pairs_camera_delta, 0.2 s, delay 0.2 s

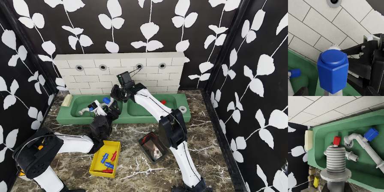R -180 -3 917, -65 11 75, 71 45 55, 18. L -182 50 867, 5 -72 69, 77 -41 -49, 70. Camera 889, 0 -67 -74

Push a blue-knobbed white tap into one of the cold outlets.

R: position x=+0 y=+0 z=+0 grip=-18 | L: position x=-1 y=+2 z=+5 rotation rx=-0.5 ry=-0.8 rz=+1.2 grip=+1
